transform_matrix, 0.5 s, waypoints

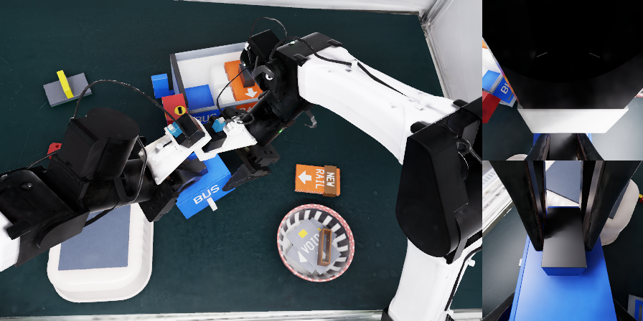R 274 -26 119, -35 61 -71, 87 50 0, 67. L 250 19 161, 40 -69 -60, -86 -50 0, 22. Camera 1 2 714, 43 -10 -90, -5 -99 9
right matrix: -0.357 0.865 -0.352 0.274 0.612 0.501 0.612 -0.026 0.706 0.002 -0.709 0.119; gripper: 0.067
left matrix: 0.301 -0.864 0.403 0.250 -0.521 -0.503 -0.690 0.019 0.799 -0.003 -0.601 0.161; gripper: 0.022

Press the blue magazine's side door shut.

right matrix: -0.348 0.866 -0.358 0.273 0.608 0.499 0.617 -0.025 0.713 -0.003 -0.701 0.116; gripper: 0.021
left matrix: 0.304 -0.866 0.397 0.249 -0.522 -0.500 -0.691 0.019 0.797 0.003 -0.604 0.160; gripper: 0.000
